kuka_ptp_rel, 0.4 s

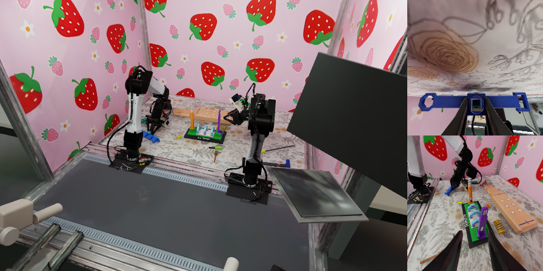R joints 7 74 41 -12 -61 -41, 275 -125 182, 24 91 -34, 97 -25 0, 44. L joints -4 112 67 -77 -9 14, 208 313 31, -50 18 -85, -36 -93 1, 28. Camera -871 -350 872, 78 25 -58, 30 -95 0

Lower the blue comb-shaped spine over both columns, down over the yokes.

R: GRIP(45.0)
L: PTP_REL {A1 -7.20, A2 -11.03, A3 0.76, A4 -4.85, A5 -2.42, A6 -10.54}
L: GRIP(0.0)
